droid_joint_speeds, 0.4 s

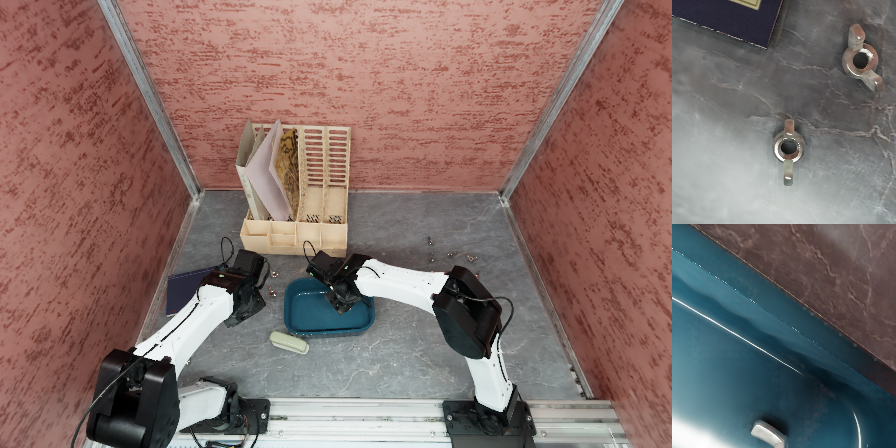R joints 55 119 89 -50 16 14, 286 20 54, 33 -3 -94, 60 -76 23, 21. L joints -13 71 42 -49 -14 -47, 233 292 81, 26 19 -95, 58 -82 0, 34. Camera -135 51 896, 63 0 -78, 1 -100 0

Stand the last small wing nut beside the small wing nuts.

[0.00, -0.01, -0.02, 0.02, 0.00, -0.01, 0.76, 0.00, 0.00, 0.00, 0.00, 0.00, 0.00, 0.62]
